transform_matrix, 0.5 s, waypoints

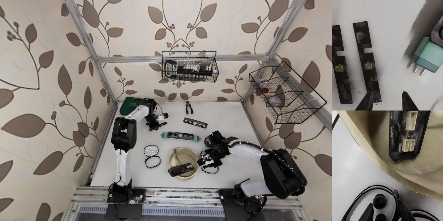R 170 -149 40, -10 43 -90, 90 41 10, 32. L 431 165 61, 10 -19 -98, -93 -36 -3, 37. Camera -145 48 887, 66 4 -75, 1 -100 -4
right matrix: -0.414 0.905 -0.101 0.170 0.800 0.415 0.433 -0.149 0.434 0.098 -0.896 0.040; gripper: 0.032
left matrix: 0.351 -0.931 0.105 0.431 -0.911 -0.365 -0.194 0.165 0.219 -0.027 -0.975 0.061; gripper: 0.037

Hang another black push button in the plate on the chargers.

right gripper: 0.031
left matrix: 0.461 -0.870 0.174 0.451 -0.832 -0.492 -0.257 0.196 0.309 -0.026 -0.951 0.053; gripper: 0.038
